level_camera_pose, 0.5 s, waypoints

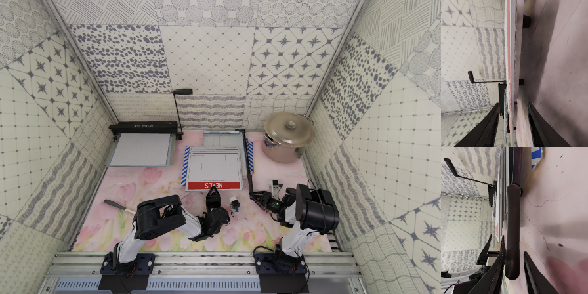R 167 846 395, -79 27 55, 32 95 0, 32. L -22 832 408, -1 16 99, 2 99 -16, 45. Camera 888, 1 77 64, 100 -1 0
R542711349421527555532595500032 L495708352499516599502599484045

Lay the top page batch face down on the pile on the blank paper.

R542711349421526555531595500031 L495706352499516599502599484001
